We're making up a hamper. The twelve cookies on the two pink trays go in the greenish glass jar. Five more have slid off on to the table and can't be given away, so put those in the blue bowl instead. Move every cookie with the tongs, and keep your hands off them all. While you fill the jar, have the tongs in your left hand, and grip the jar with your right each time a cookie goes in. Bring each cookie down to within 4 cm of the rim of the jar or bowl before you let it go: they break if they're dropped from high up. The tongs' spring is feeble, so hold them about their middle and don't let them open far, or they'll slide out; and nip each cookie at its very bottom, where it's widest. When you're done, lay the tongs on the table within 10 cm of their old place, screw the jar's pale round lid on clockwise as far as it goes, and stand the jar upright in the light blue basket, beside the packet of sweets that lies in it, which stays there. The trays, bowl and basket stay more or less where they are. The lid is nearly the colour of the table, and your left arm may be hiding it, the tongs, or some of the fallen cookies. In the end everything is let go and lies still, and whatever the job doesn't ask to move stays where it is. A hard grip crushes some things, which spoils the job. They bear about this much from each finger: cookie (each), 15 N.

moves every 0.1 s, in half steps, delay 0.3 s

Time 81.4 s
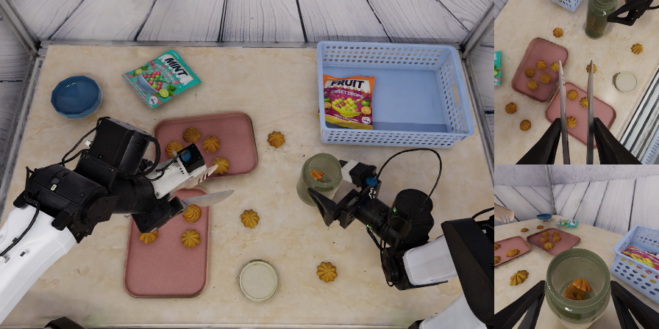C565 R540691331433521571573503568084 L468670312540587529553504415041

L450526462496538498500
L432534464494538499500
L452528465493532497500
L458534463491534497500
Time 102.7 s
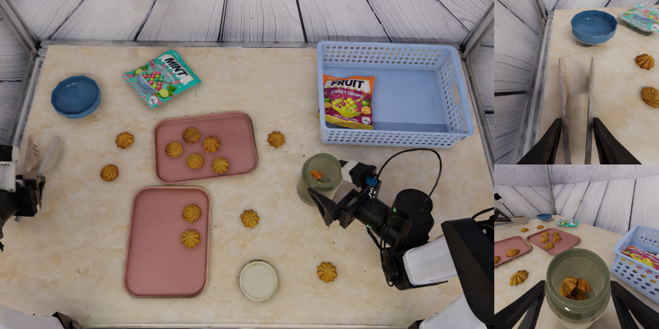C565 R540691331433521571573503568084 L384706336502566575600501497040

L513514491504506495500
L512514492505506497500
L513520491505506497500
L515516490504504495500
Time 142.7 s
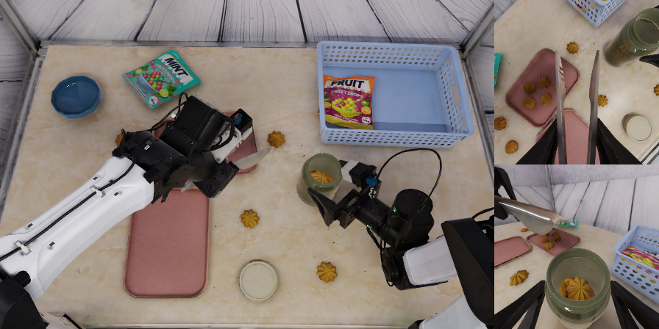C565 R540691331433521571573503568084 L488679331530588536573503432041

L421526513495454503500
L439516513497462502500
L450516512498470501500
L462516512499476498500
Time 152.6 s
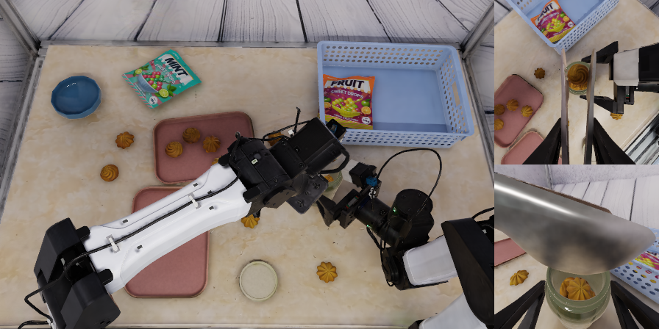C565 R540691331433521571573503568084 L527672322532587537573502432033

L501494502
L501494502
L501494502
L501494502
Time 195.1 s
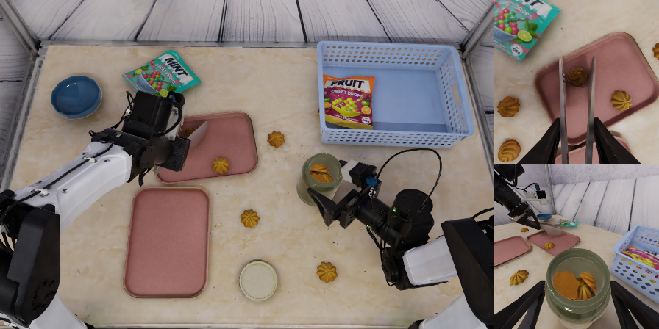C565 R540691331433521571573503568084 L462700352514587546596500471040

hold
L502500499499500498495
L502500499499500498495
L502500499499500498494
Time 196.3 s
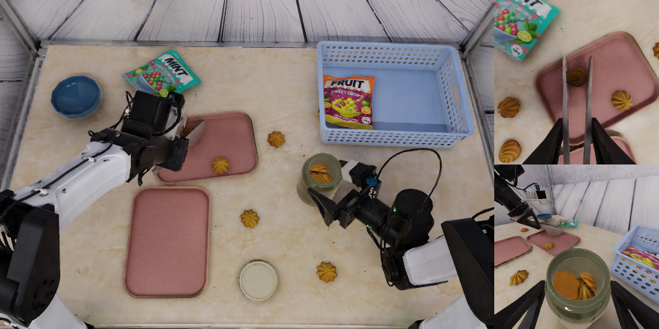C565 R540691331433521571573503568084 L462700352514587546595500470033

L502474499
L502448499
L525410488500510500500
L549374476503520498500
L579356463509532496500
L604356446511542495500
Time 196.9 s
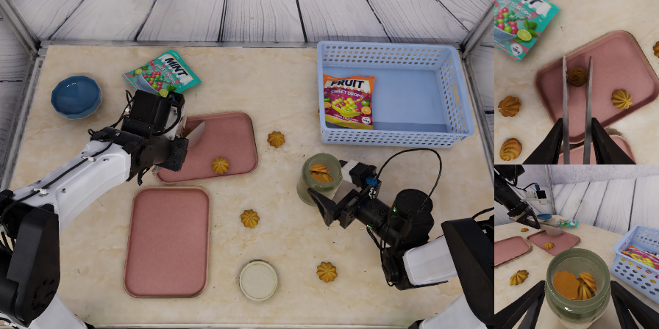C565 R540691331433521571573503568084 L462699351514588545595500470033

L601386443507544495500
L586414446503540498500
L574430452503536498500
L552442462503526498500
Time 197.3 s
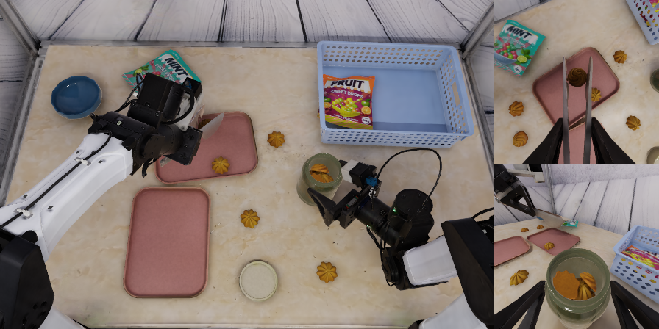C565 R540691331433521571573503568084 L473682347522587545590500457033

L557438466505524497500
L566436465507522495500
L579432463508524494500
L566444469507520495500
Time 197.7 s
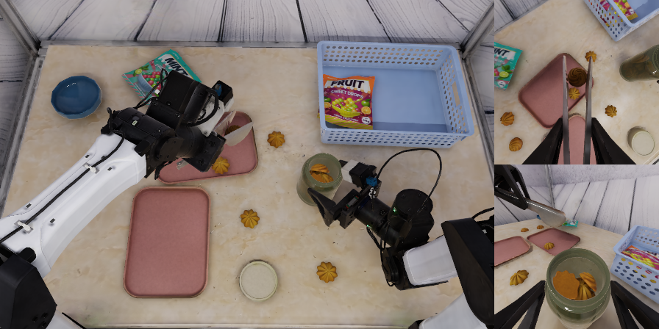C565 R540691331433521571573503568084 L484676341529587540582499442033

L563452469505512497500
L564460466502506499500
L574462464
L560468471
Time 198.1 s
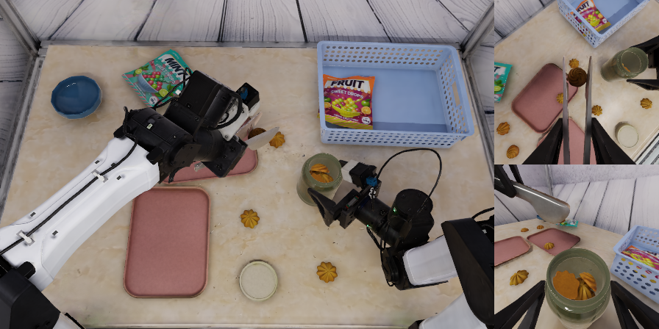C565 R540691331433521571573503568084 L495669336535585539575499434033

L557470473
L556474472503492501500
L566470472504492502500
L555472474503494501500
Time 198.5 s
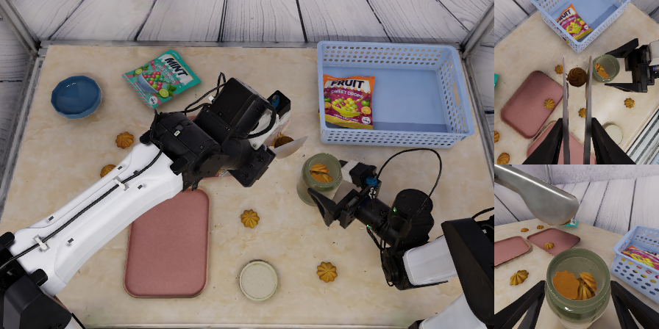C565 R540691331433521571573503568084 L507665330538585536571498429033

L549480479503494501500
L535490484503492501500
L533494487506492501500
L533494487506492501500
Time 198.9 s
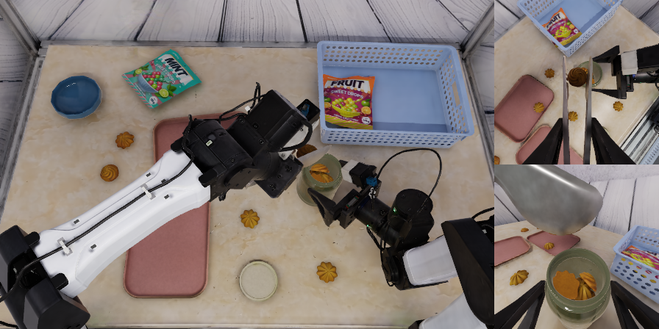C565 R540691331433521571573503568084 L517664325538585536571498429033

L534488489506494498500
L527480496506494498500
L517484503508494497500
L512488504508494497500
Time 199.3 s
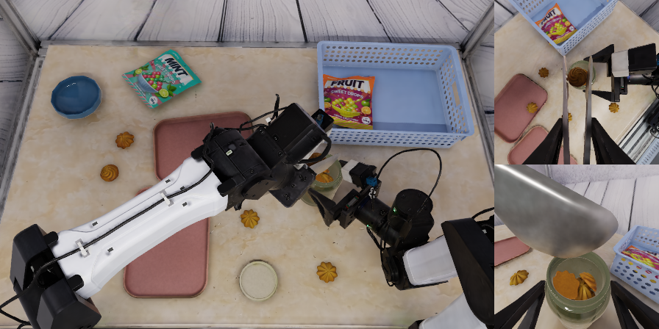C565 R540691331433521571573503568084 L523666322536586535572498430033

L509494503506496498500
L513500501506496498500
L513506501506496498500
L510506500504496499500
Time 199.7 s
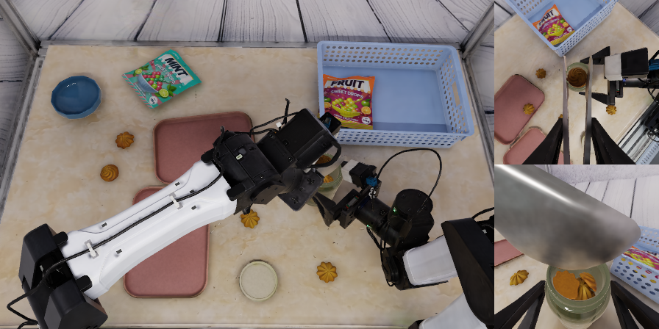C565 R540691331433521571573503568084 L525666321536586536572498431033

L507504503
L506496505507498500500
L505494504507498500500
L503494505507498500500
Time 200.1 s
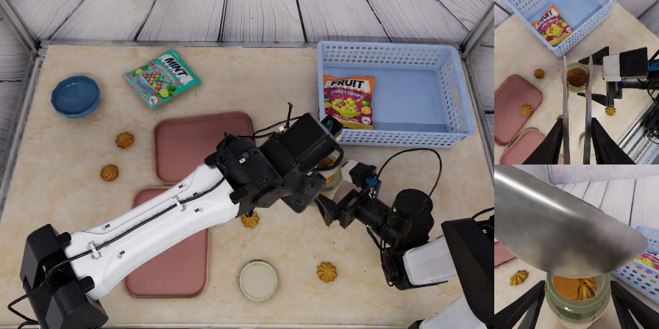C565 R540691331433521571573503568084 L526667320537586536573498431033

L504494502
L504494502
L501496502
L499496503
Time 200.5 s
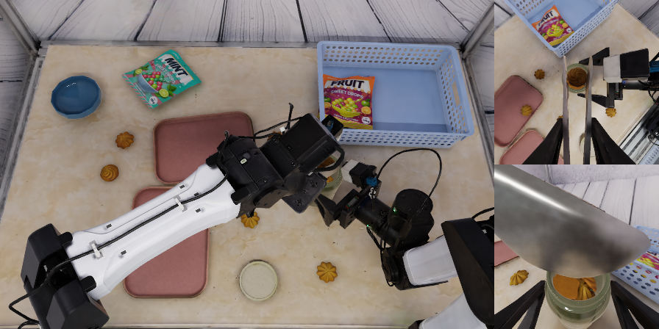C565 R540691331433521571573503568084 L526667321536585537573499432033

L499498503
hold
hold
hold
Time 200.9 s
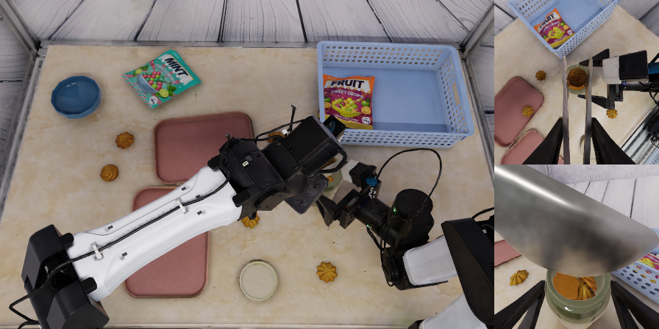C565 R540691331433521571573503568084 L527667321536585539573500432033

hold
L500498500499500498514
L500498500499500498506
hold
hold
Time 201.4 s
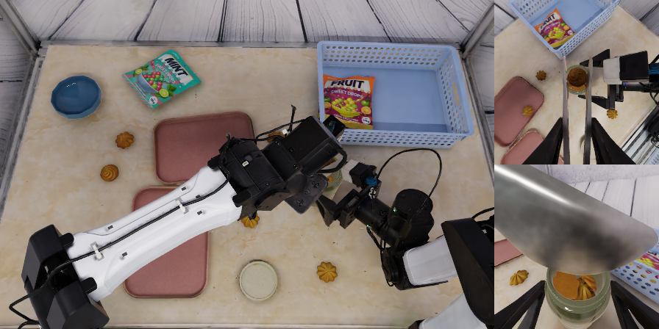C565 R540691331433521571573503568084 L527667321536585539573500432036

hold
hold
hold
L483486507
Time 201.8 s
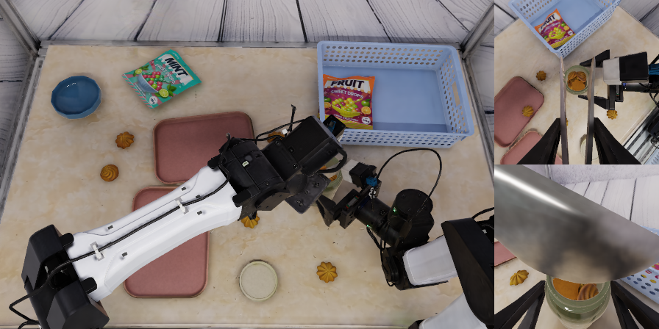C565 R540691331433521571573503568084 L527667321536585539573500432040

L464474515
L437480521
L412486527
L400492524
L435486515503504498500
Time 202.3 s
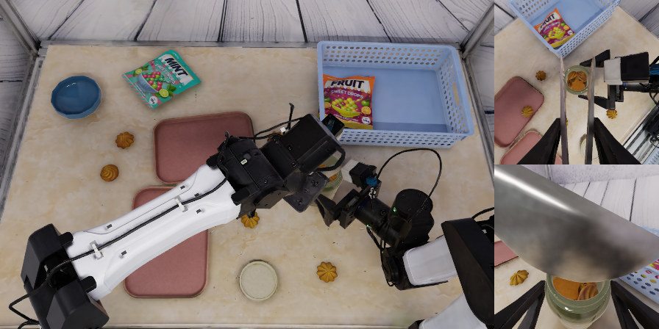C565 R540691331433521571573503568084 L525667322536585538574499432040

L446494513505508497500
L446506510504508495500
L429520512504508495500
L442508515505504497500
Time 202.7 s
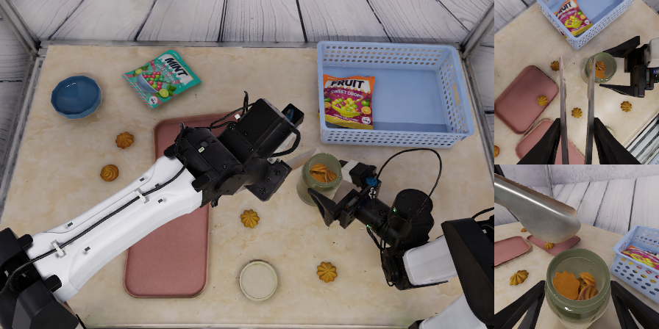C565 R540691331433521571573503568084 L511668326533586538576500435040

L448506516507502495500
L451508514508500494500
L444518510505498494500
L452516508503480498500
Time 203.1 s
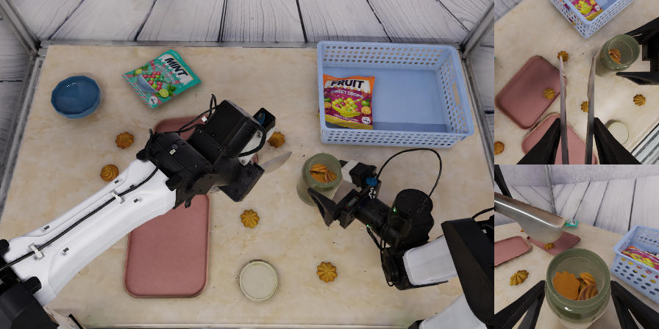C565 R540691331433521571573503568084 L500674328532587537576500435040

L475508505503468498500
L489502502502456499500
L491502501500448500500
L489506502499444503500
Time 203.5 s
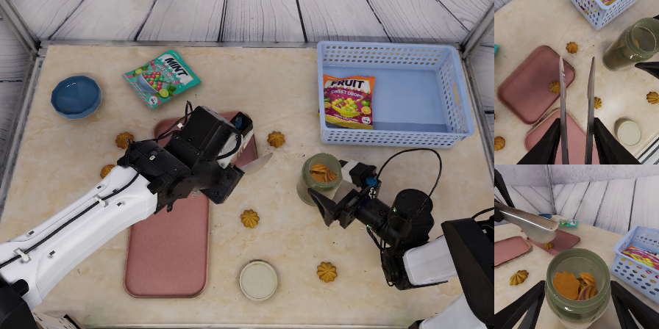C565 R540691331433521571573503568084 L491679328530587538580499440040

L483514504498440504500
L482522505495438506500
L481526508493438507500
L482526512493438507500
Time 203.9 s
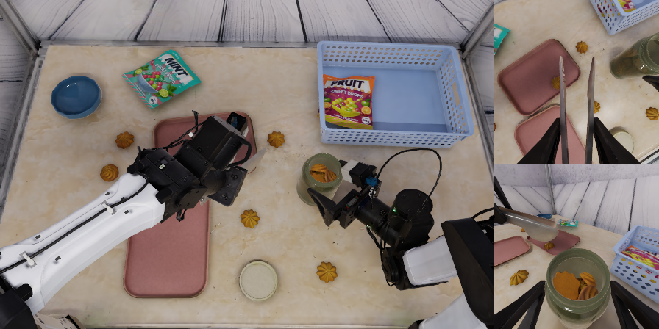C565 R540691331433521571573503568084 L492680327522587544591498458040

L483524514495438506500
L480524514495444506500
L480522509496452508500
L480518506497462507500
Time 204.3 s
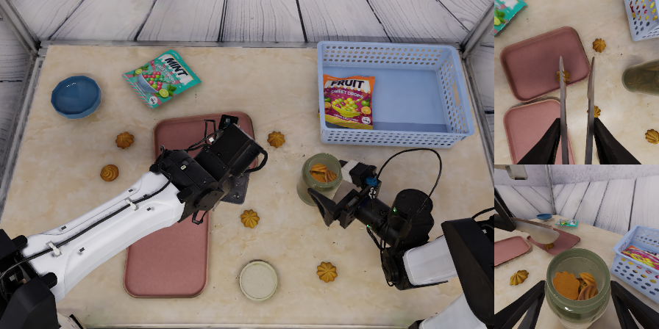C565 R540691331433521571573503568084 L491685328509589544599498485040

L483512504498472508500
L485512503498480508500
L486512505498484508500
L485514503500486510500
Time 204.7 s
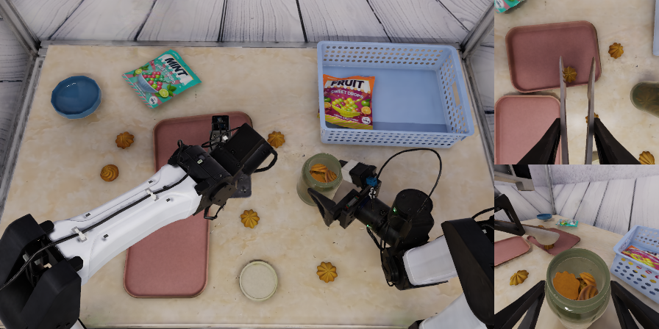C565 R540691331433521571573503568084 L491689329500591542600497505040

L487514502500488510500
L488508503500492510500
L489504502501494509500
L489500502501496509500
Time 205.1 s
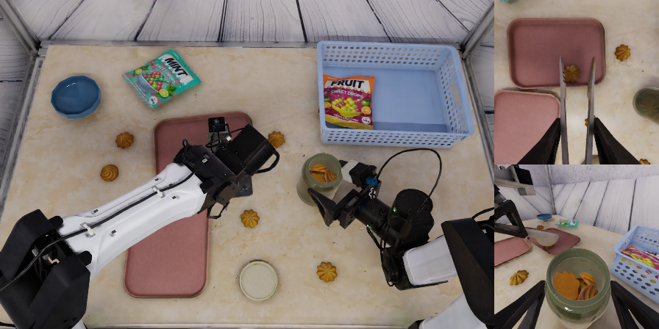C565 R540691331433521571573503568084 L490691329497591541599497514040

L489500502501498509500
L489500502502498511500
L489500502502498511500
L491500501501498509500
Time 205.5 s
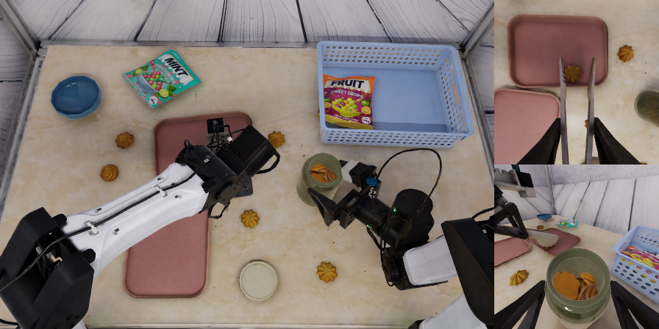C565 R540691331433521571573503568084 L490692329496591541599497516040

L493500500500500507500
L492500498
L496500498
hold
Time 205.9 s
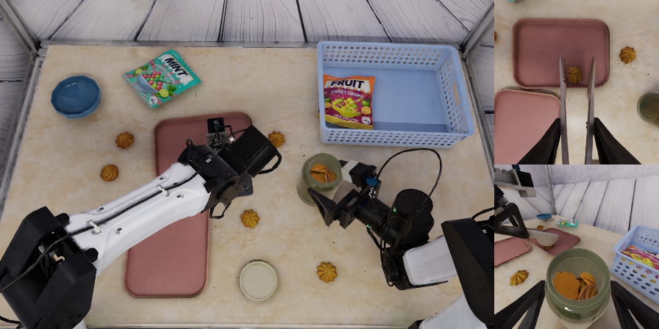C565 R540691331433521571573503568084 L490692330493591542599499517040

hold
hold
hold
L500510507
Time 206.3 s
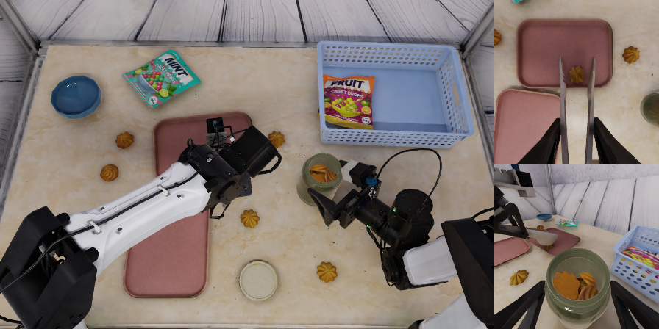C565 R540691331433521571573503568084 L489692330492591542598501517040

L500518510499500496500
L501518512
L501522509
L498526504
L494532502
L492530498
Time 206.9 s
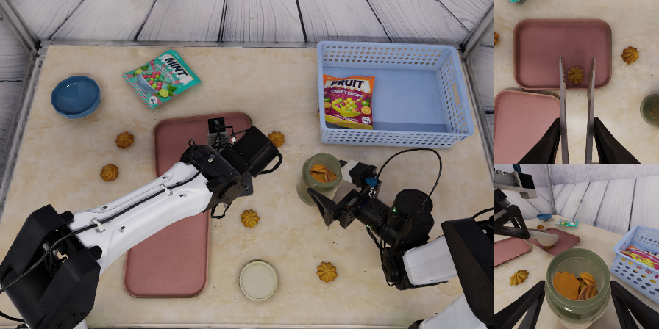C565 R540691331433521571573503568084 L490693331492590542599500517040

L492530498
L493530500
L493532500
L492528498
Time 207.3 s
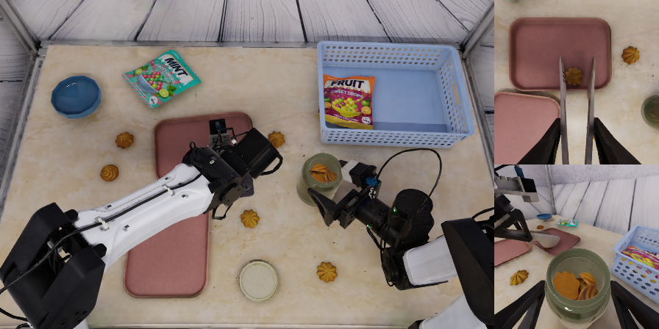C565 R540691331433521571573503568084 L490695331493590543599500517040

L492522498
L492516498
L492516498
L492516498
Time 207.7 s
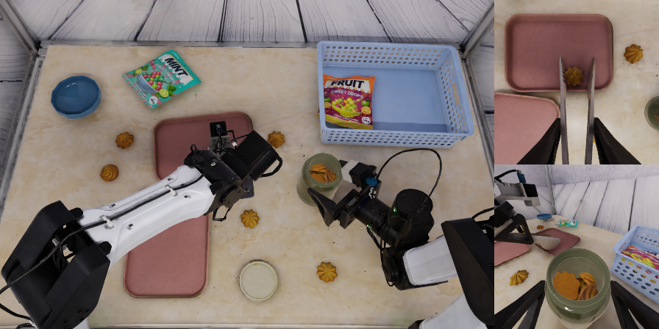C565 R540691331433521571573503568084 L490697331493590543599500517040

L491516497
L493512497
L496508498
hold
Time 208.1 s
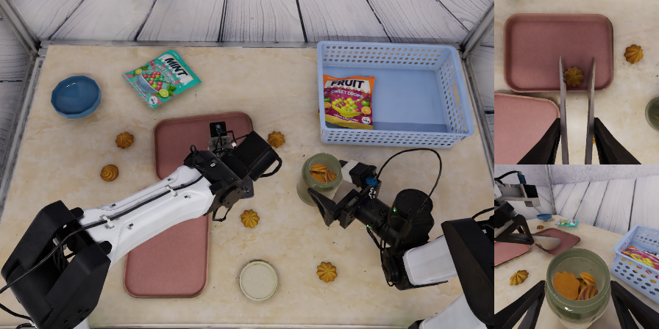C565 R540691331433521571573503568084 L490698331493590543599500517040

hold
hold
hold
hold
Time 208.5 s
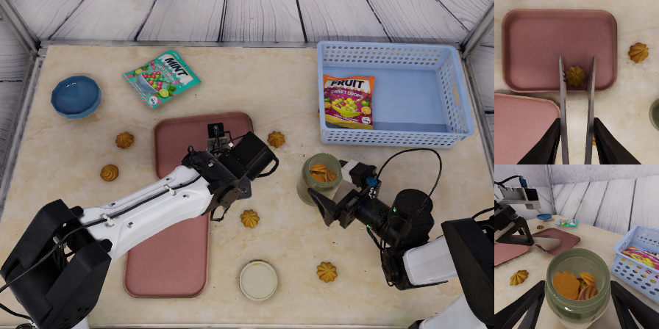C565 R540691331433521571573503568084 L489699331493591542599499517040

L499500498500500500495
L499500498500500500495
L500498500500500500494
L500498500500500500494
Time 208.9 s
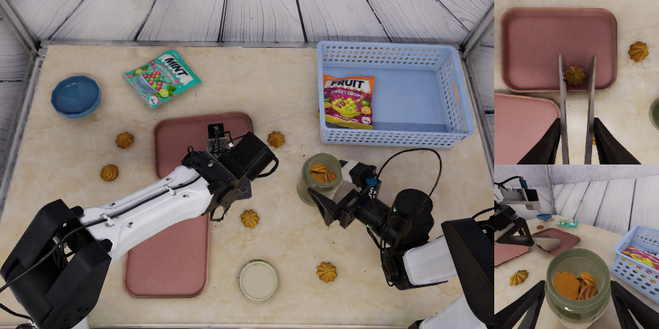C565 R540691331433521571573503568084 L489699331494591541599499517039

L500496500500500500494
L500496500501500502495
L500498500501500502495
L498498501500500500507
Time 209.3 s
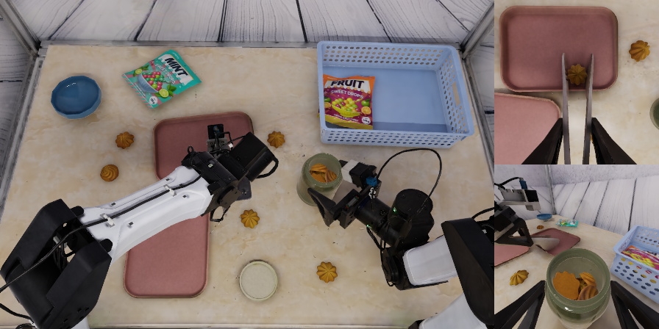C565 R540691331433521571573503568084 L489699331494591541599499517034

L498498501
hold
hold
L500472500
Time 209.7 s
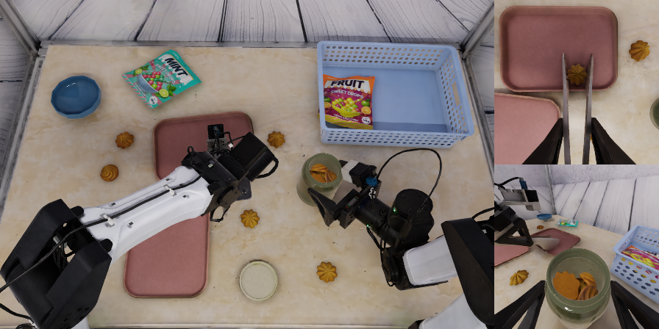C565 R540691331433521571573503568084 L489699331494591541599499517033

L500448500
L503422498503514501500
L508400497508528497500
L509402492509542496500
L510408490511550495500
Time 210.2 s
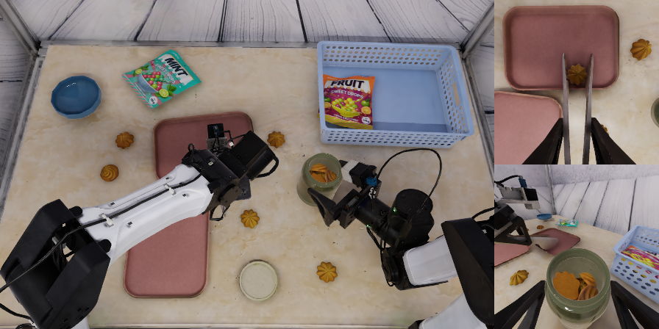C565 R540691331433521571573503568084 L489698330492591540599501516033

L514426495511554495500
L513442494509556496500
L514454495509558496500
L517456496511558495500
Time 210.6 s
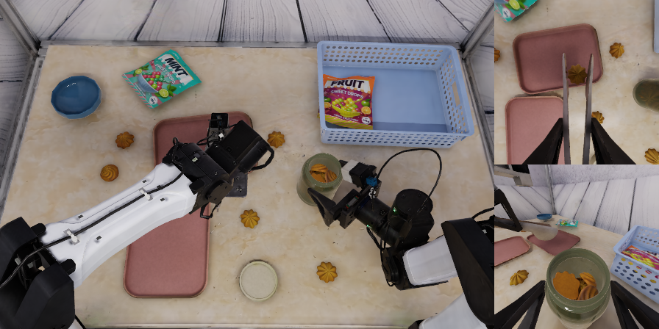C565 R540691331433521571573503568084 L489685329501590544600500498033

L522454500513560491500
L526452502514560488500
L529452507513560487500
L532452507514562485500
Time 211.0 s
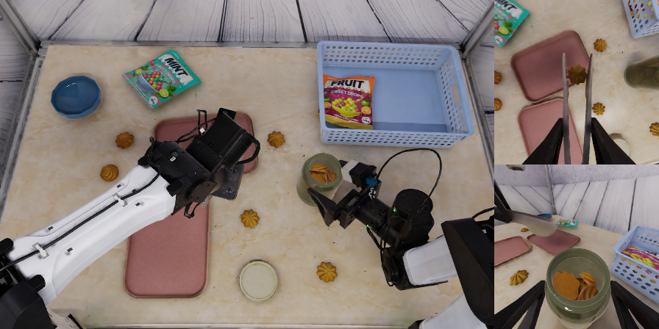C565 R540691331433521571573503568084 L488680328511590543596501472033

L553440503513558484500
L575422500515554483500
L596410492513540484500
L606416488511526485500
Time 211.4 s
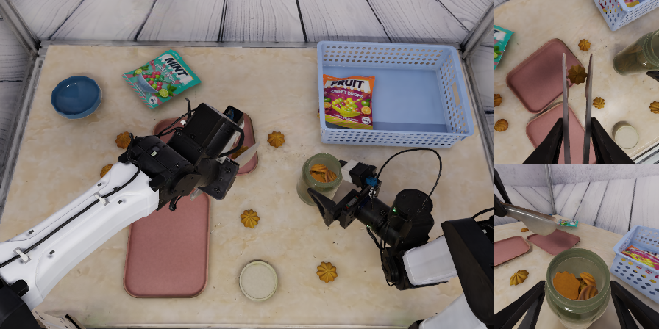C565 R540691331433521571573503568084 L488678329523589540586501449033

L608440474503516491500
L575470475499510496500
L569478480
L572476482
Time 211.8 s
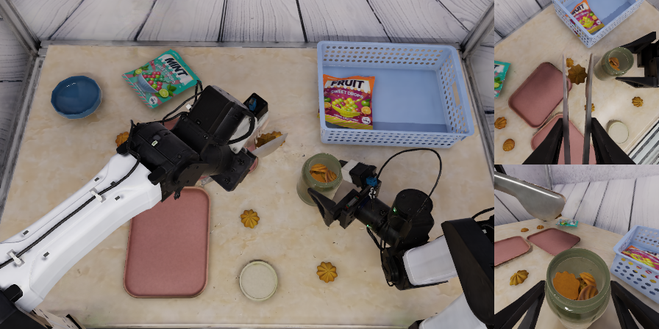C565 R540691331433521571573503568084 L500665329535585540575500434033

L586470485501496494500
L575472485503496493500
L563488486501496494500
L549500491501494494500
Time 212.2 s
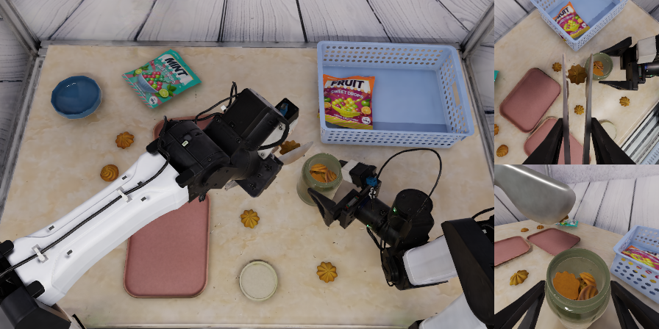C565 R540691331433521571573503568084 L510663326536586537572500431033

L550504495503494493500
L549504498503496493500
L551496497504498492500
L546488500506498491500
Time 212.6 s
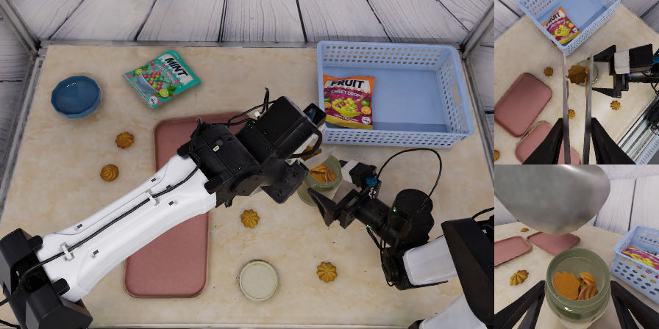C565 R540691331433521571573503568084 L519663323535586536572499431033

L538488503508496490500
L534492503507496488500
L535496505507498488500
L535502505505498489500
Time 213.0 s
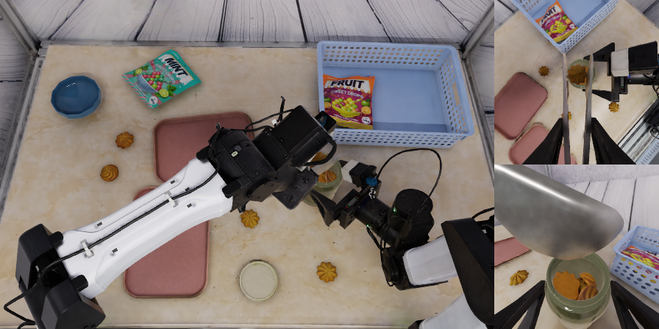C565 R540691331433521571573503568084 L522666321534587536573500431033

L533508502504500492500
L530508501504500492500
L527506501504500492500
L524502500504498492500
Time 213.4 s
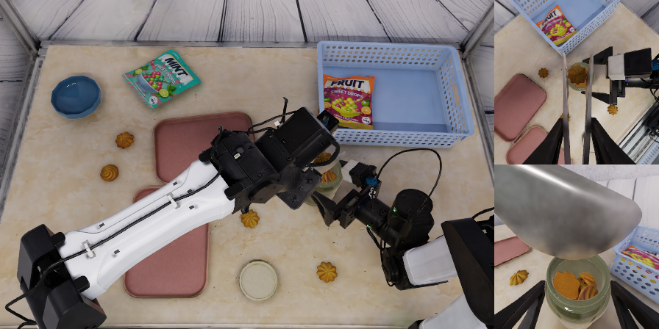C565 R540691331433521571573503568084 L524666322535586537573499432033

L523498501504498492500
L523498501504498492500
L523498501503500493500
L520498501504500495500
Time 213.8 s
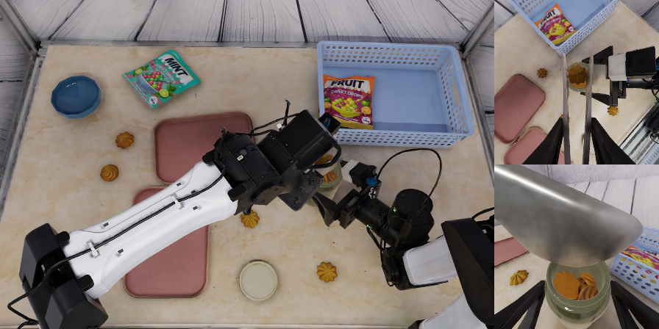C565 R540691331433521571573503568084 L524667321535586537573499432033

L513500501
L507498503
L502498503
hold
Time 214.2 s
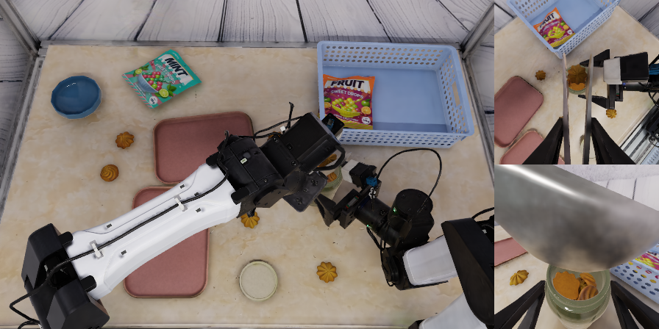C565 R540691331433521571573503568084 L527667321537585538573499432033

hold
hold
L499500498500500500514
L499500498500500500506
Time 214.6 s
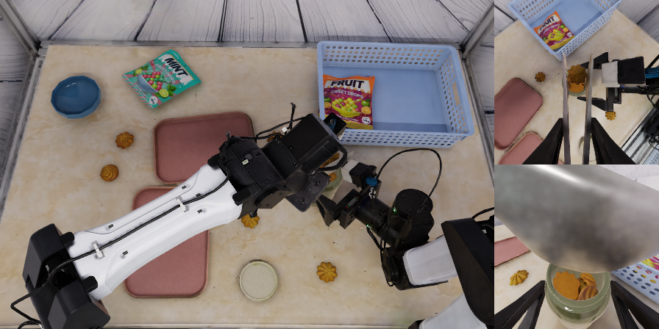C565 R540691331433521571573503568084 L528667322538584539573499432033

hold
hold
hold
hold
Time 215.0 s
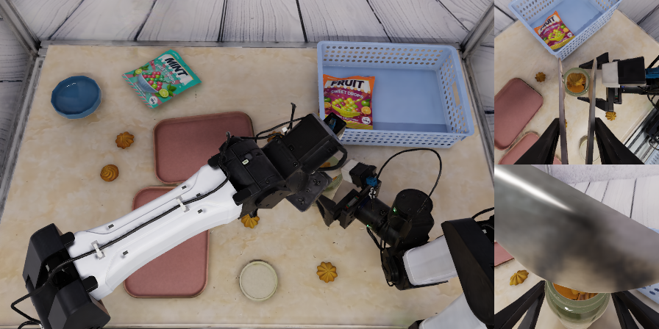C565 R540691331433521571573503568084 L528667322538584539574499432042

hold
hold
hold
hold
